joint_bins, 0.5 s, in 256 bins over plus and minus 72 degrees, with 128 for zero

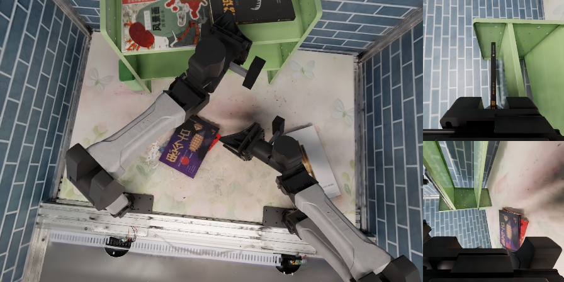R joints 31 70 27 19 -26 79, 233 -34 143, 49 79 -37, -20 -31 -93, 48. L joints -38 113 96 12 -13 90, 527 -3 320, 91 -41 -8, -6 4 -100, 10. Camera 144 1 756, 15 1 -99, 9 -100 0

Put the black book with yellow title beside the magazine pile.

136 165 122 170 129 129 172 128 128 127 129 127 128 0
